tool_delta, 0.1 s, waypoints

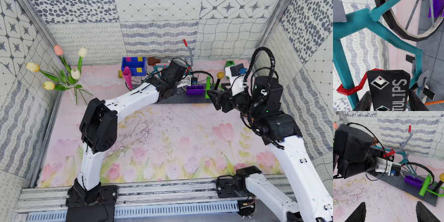R 175 538 410, -54 38 75, 84 15 53, 61. L 12 674 592, 3 56 83, -2 83 -56, 45. Camera 858, -1 86 51, 100 1 0

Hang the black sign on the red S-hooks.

R500500500500500501499 L500501504500500500455
